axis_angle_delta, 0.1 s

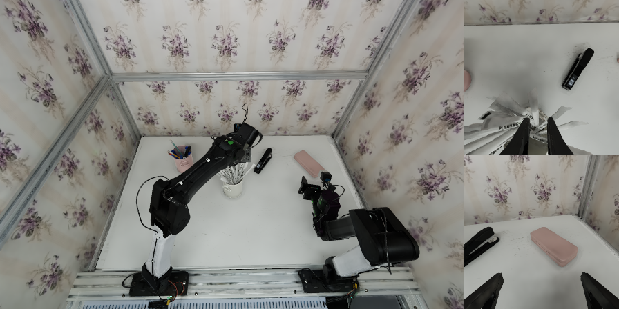R 364 -314 118, 98 -13 -17, -14 -99 -4, 84. L 436 15 212, 62 -8 -78, -6 -100 5, 18. Camera -126 51 877, 65 -1 -76, -2 -100 0

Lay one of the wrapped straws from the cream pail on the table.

left position: 0.3 0.1 -0.5; rotation: 0.10 0.90 -0.42 0.2; gripper: 1.7
